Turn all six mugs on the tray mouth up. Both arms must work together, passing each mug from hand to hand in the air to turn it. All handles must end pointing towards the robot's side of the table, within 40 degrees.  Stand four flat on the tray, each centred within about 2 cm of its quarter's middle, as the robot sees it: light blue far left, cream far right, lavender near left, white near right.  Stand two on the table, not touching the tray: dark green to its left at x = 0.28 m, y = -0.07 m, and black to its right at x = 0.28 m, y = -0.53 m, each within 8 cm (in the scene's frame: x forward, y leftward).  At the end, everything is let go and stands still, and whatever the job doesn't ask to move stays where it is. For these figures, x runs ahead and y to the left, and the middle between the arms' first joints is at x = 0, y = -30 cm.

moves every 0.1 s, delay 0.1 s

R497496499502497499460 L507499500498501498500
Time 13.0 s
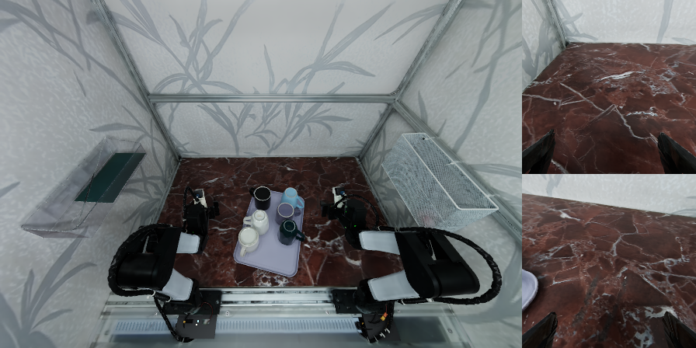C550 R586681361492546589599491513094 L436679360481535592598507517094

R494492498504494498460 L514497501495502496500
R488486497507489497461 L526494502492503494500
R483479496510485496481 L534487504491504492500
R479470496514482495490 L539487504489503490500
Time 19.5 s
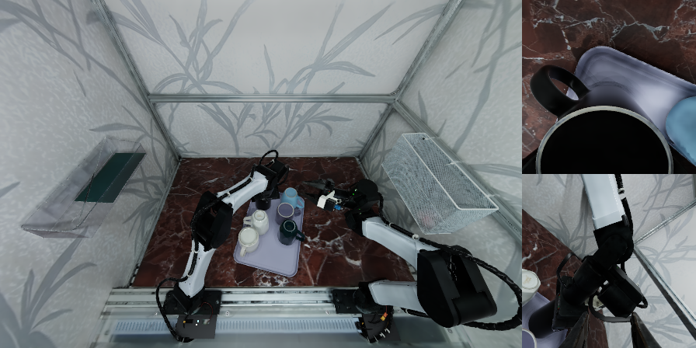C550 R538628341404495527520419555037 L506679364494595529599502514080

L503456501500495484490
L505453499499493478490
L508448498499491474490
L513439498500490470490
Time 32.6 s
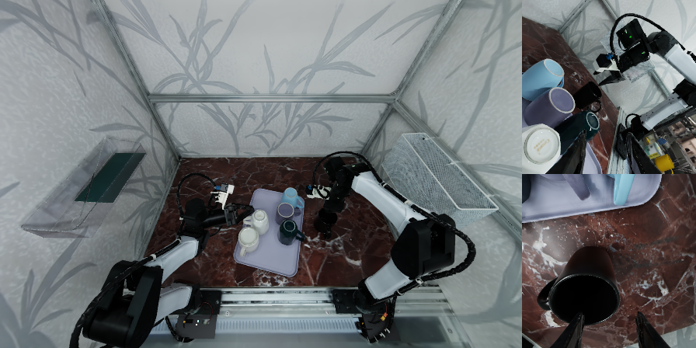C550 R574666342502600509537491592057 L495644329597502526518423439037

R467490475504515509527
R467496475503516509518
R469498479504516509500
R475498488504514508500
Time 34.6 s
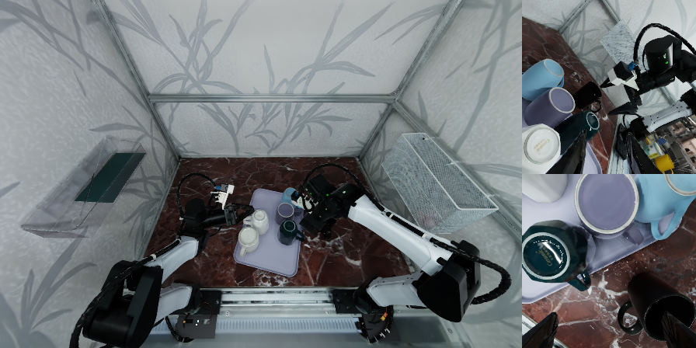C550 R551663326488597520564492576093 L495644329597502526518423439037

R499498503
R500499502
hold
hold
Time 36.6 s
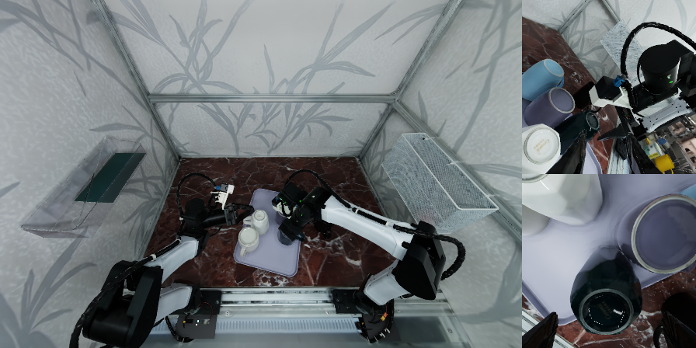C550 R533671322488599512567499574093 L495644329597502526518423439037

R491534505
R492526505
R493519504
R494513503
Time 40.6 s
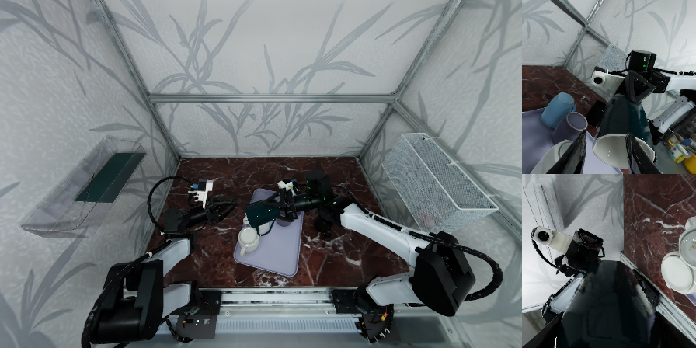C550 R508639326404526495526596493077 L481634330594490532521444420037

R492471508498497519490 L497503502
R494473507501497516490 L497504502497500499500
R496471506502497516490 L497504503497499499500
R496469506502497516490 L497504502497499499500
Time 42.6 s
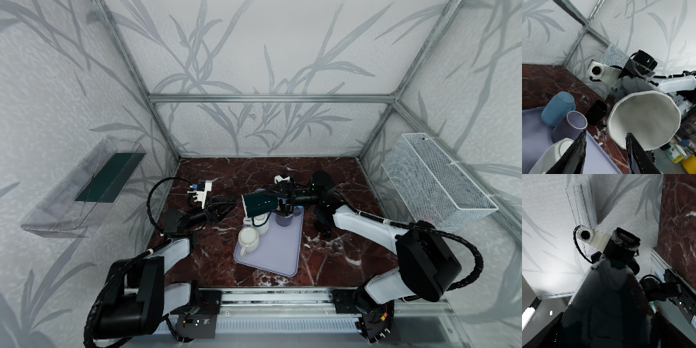C550 R505630329400502491503599487077 L480635330594490532521442421037

hold
L506500501
L511500501
L521500503501499501500
L529499504
L530497507
L527496511502497501500
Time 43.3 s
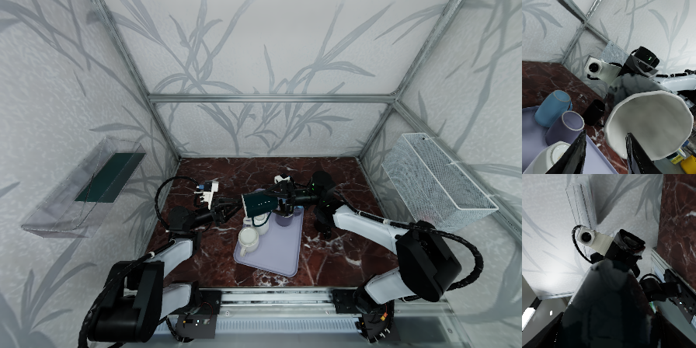C550 R505630329400502491503599487077 L487637330595491531520441422037

L519494512503496501500
L514494511503497501500
L507495509502497501463
L505494507502499500463
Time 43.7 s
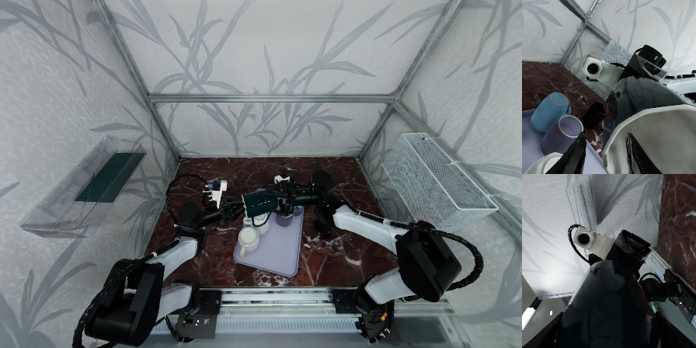C550 R505630329400502492503599487077 L492637332594492533522441422026

L503494505502499500485
R501497497496499500490 L503493502508500501493
R501497497495499500490 L503493501510500502494
R501497497495499500490 L503493501510500502494
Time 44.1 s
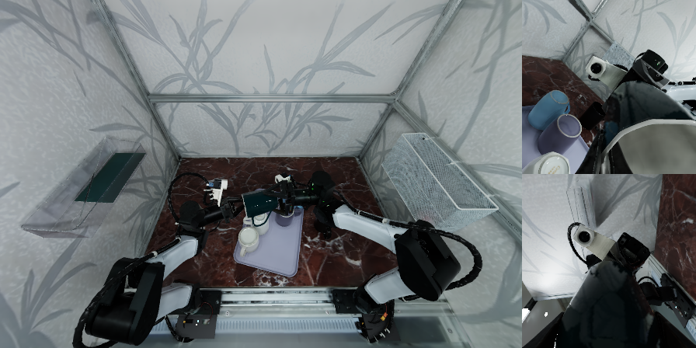C550 R505631330400503493503600491077 L493637333594492534521435427006

R500497497496499500490 L503493500510500502494
R501497497496499500518 L502493500510500502495
R501497497496499500518 L501493499510499502494
R506497498497499500516 L497494498510499502495
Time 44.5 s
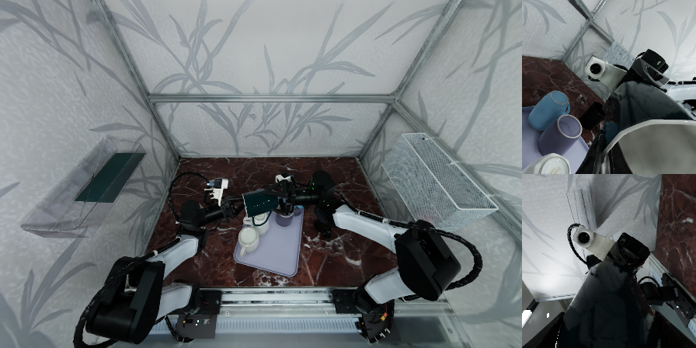C550 R505630330400502494503599486085 L493637333594492534522439424006

R511502500504499500500 L492494498
R519502502508499500500 L484496497497500498495
R526502503509499500500 L478497494494500498495
R529507501515499499500 L477503496491498502495
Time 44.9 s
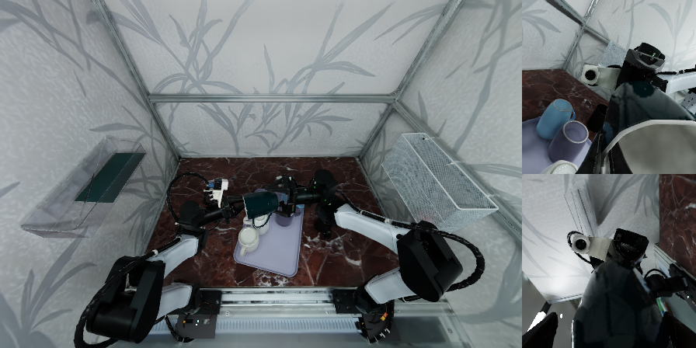C550 R508629330400501491503597477094 L492636333594491533524449417006

R526515497519499498500 L482509495489498505495
R518530489524496496500 L490518499488496510495
R513543484527495494500 L492527506487493514495
R508552481528494493500 L492531514486490518495
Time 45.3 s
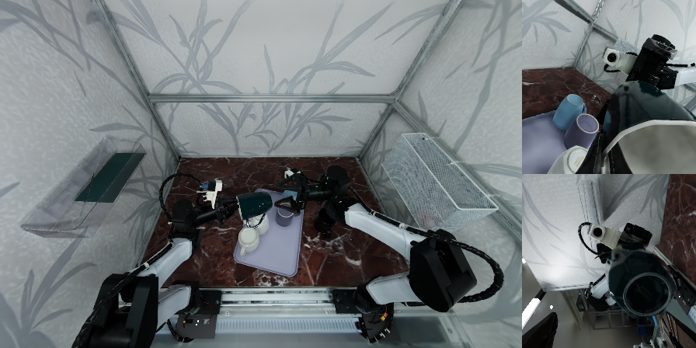C550 R515624329401501489502600493094 L487638333593499537532452418006

R505555478530494493500 L490531518486489521495
R500555477531493492500 L487528517485490523495
R496555476532492491500 L485525513483493523495
R491554477532491490500 L482521508481495523495
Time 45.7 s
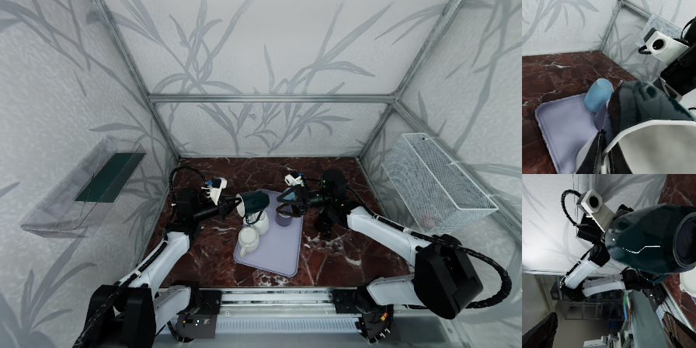C550 R515631323402508484505598517094 L484645341585522548552460425006

R490554480532491489500 L479520504479497522495
R489550485532490488500 L474517499479497521495
R489549488532489487500 L471513496478498520495
R489552491531488486500 L468513492478497520495
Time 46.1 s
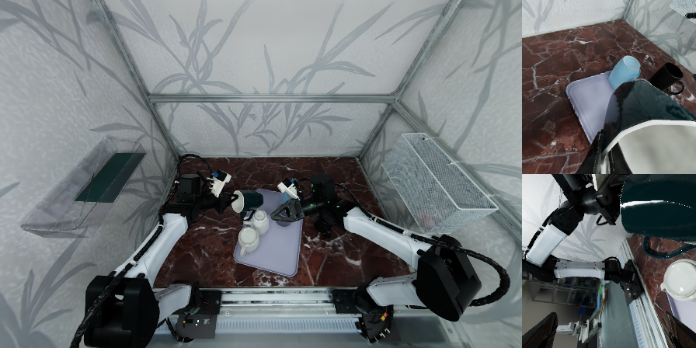C550 R511638316404518477507590542094 L478650346573550546565471429006

R491557492529488484500 L468513489478497519495
R493557495528487483500 L470516485478497519495
R495555496528485482500 L471517483478497518495
R498552499527484481500 L473518482478496518495
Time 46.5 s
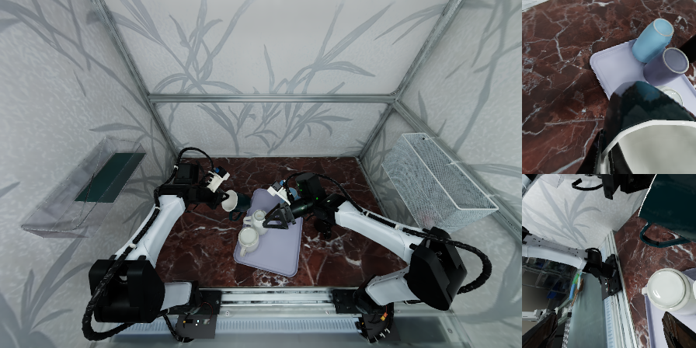C550 R505643315409532475509576564094 L468654348556573539571483431006

R502552500526482480500 L473518481479495518495
R506551502525481479500 L476518480480494518495
R509551503524479479500 L478517480481494519495
R512550504523478478500 L481516480481494519495
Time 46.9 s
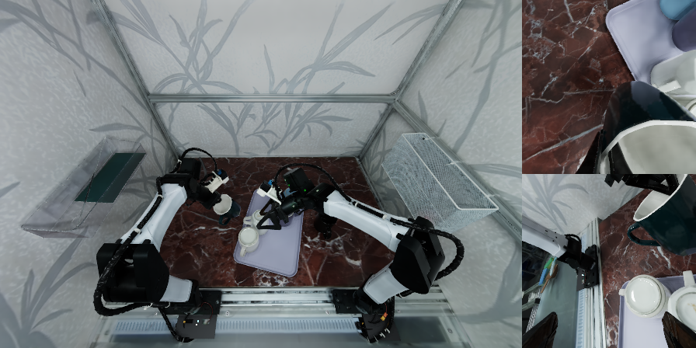C550 R500647319416548475509558581094 L459660347535589528573493432006

R515549504522477477500 L484515480482494520495
R517548505521476477500 L487513480483492517495
R520547506521475476500 L488510480485491515495
R522547507520474476500 L491505481488490509495
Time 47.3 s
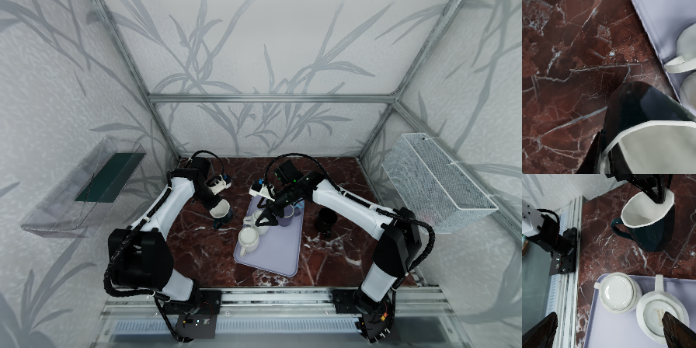C550 R499650325426564478505537593094 L454666346513597518570503429006

R523547508518473475500 L494500483491489504495
R524547507517472474500 L497498484492489500495
R525547505515472475500 L499497485493489498495
R526545498510476477500 L501497485493489497495
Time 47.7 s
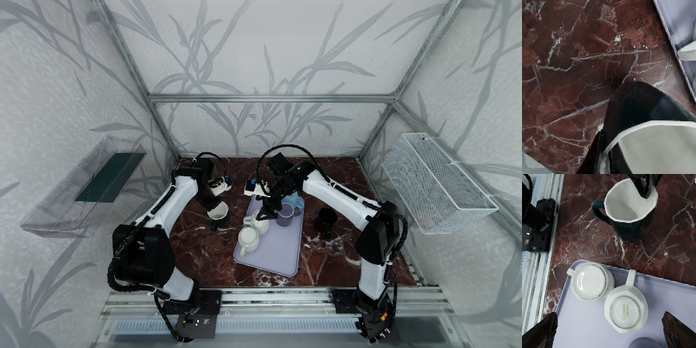C550 R499652333439578484495516599094 L452667345505599515570507429006

R526543496508477478500 L501497485493489496495
R524540495507478479500 L502498487494489496495
R522539496507478480500 L502498489495490496495
R521539494505479481500 L502499492496492497495
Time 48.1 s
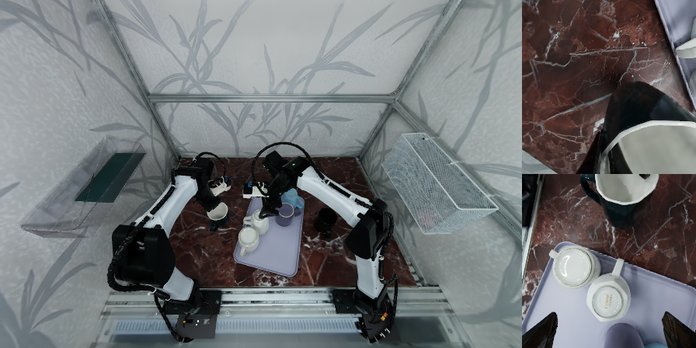C550 R501655336449585489487504599094 L452666343505599512572505431006

R521539494503480482500 L502498495498494497495
R521539495503480482500 L501498498499496498495
R520539495502480482500
R519538492500482483500
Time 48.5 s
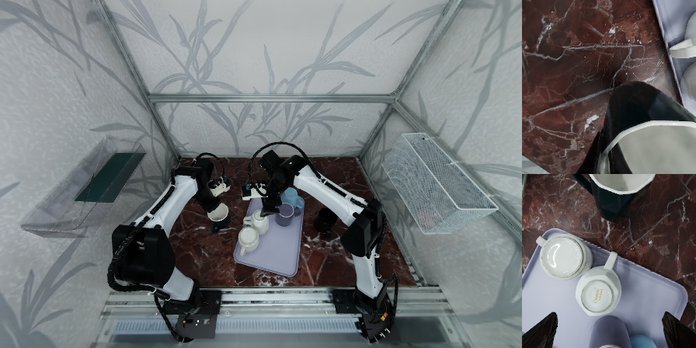C550 R501656339455589494480497598094 L453666341506599509576501435006

R519536489498484485500
R519535487496486486500
R519534487496486487500
R519533486495487487500
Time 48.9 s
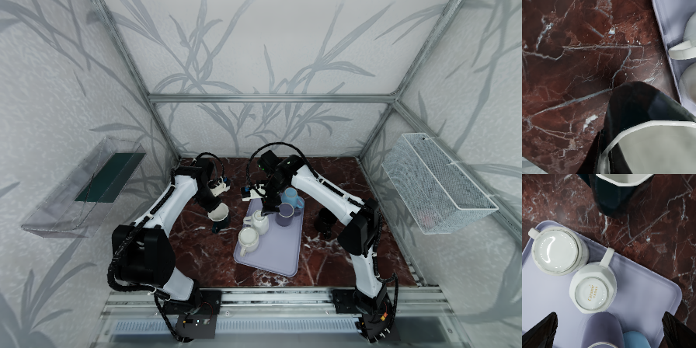C550 R502657340458591495477494597094 L453666341507599509576501435006

R518533486495487487500
R517531486495488489500
R514524488496489491500
R510513491498490495500
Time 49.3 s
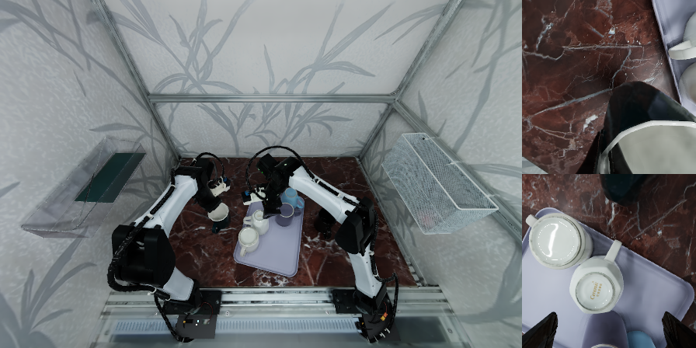C550 R504663338465593491473499596094 L453666341507599509576501435006

R505503495500492498500
R502499497501494500500
R500498499501496501500
R499498500
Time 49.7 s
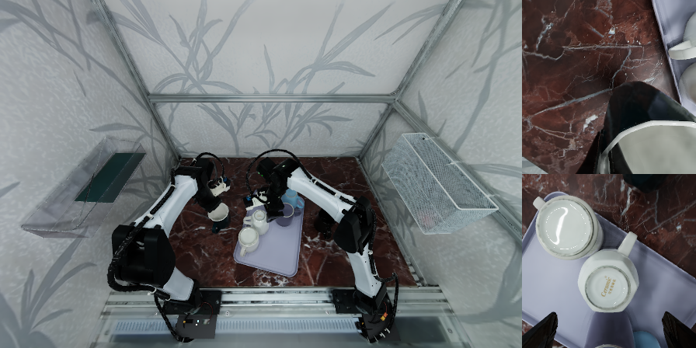C550 R506666337470594487466502594094 L453666341507599509576501435006

R499498500
R499498501
R499498501
R499498500
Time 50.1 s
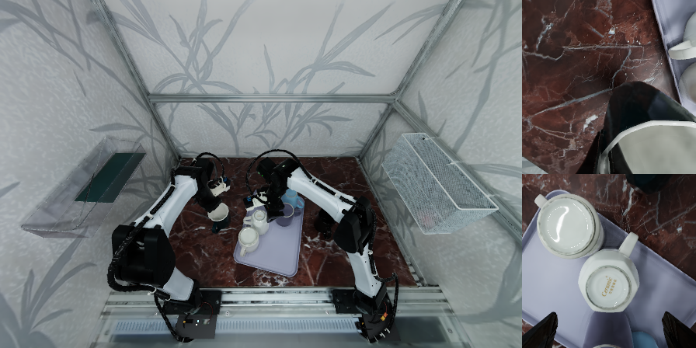C550 R506666336470594487465502593094 L453666341507599509576501435006

R499498500
R499498500
R499498500
R498498499 L500504500
R496498498 L500509501
R494505497500501501500 L500516500
R491511495 L500524500
R488522494 L500528498
R484527495 L500528498
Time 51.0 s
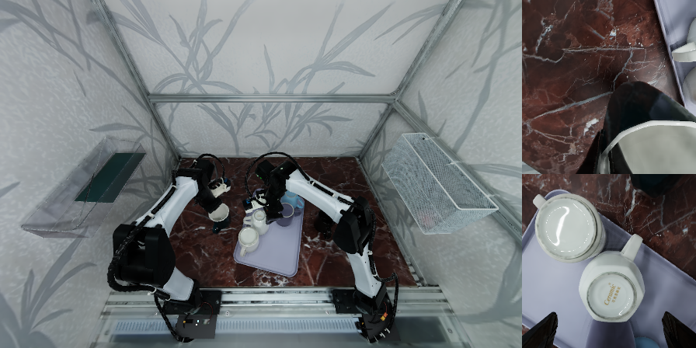C550 R506668335470595486465503593094 L453668342507599510576502435006

R483529498502502502500 L500524500
R483528501503502503500 L500522500
R486522504503502503500 L499519500
R489517505503502502500 L499517498
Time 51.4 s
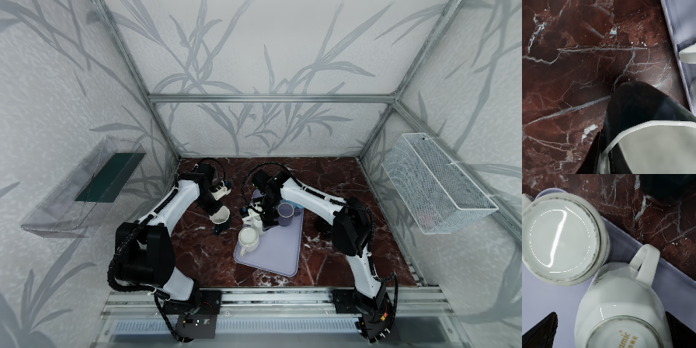C550 R502678332470594485464503593094 L453673342507599511576502435006

R492510506502502502500 L499515497498499501523
R495508504 L500513496497500501523
R497506503501501500460 L499508496497499501517
R498505502500501499460 L498504494496499501500
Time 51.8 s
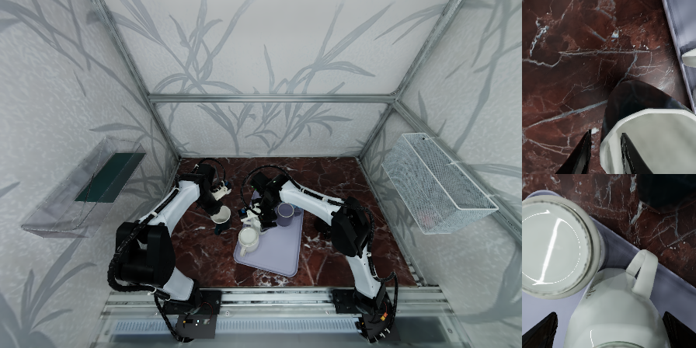C550 R500680332468594487465501594094 L453674343507599513576503435027

R499502501500501499460 L498496495496499501500
R499500501500501499460 L498489495497499501500
R499494501500501499460 L498483494496499501500
R499488501500501499460 L498481491495499501500
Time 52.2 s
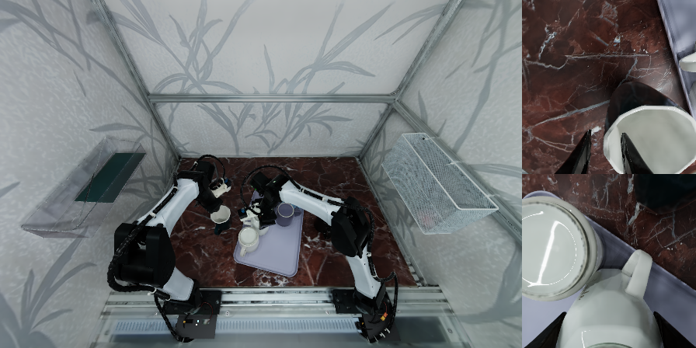C550 R500680333468594488465500594074 L453670344508599514576504435028

R499478501 L504482488495498497508
R497468502 L510485485494498492508
R501459502503499505490 L519489481493496485500
R507454500504498509490 L527491481493494479500
